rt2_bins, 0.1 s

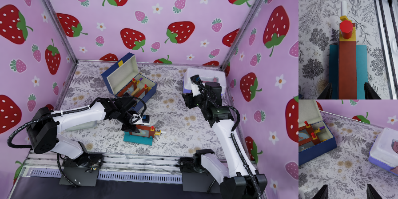R 293 -227 251, 77 34 -54, 40 -92 0, 52. L 156 20 118, -5 -54 -84, -99 11 -1, 43. Camera -194 -42 911, 56 1 -83, 4 -100 1

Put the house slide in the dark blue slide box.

0 128 128 128 128 129 129 111 128 128 128 128 128 128 134
